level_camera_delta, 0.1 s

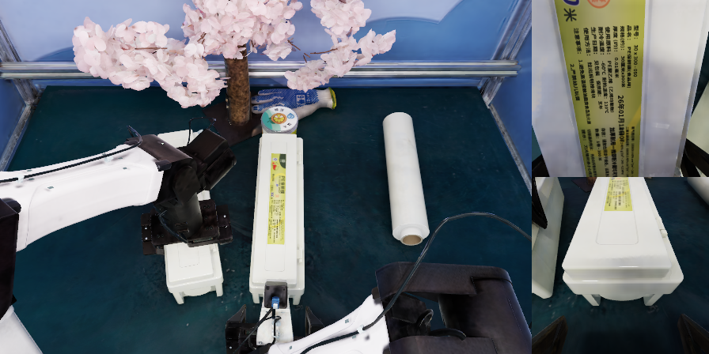R 14 692 271, 4 47 88, 100 -1 -4, 96. L -130 663 387, -1 99 13, 98 -2 18, 97. Camera 739, 0 78 63, 100 0 0

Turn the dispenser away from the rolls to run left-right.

R500500500500500500501 L495500525506501502501
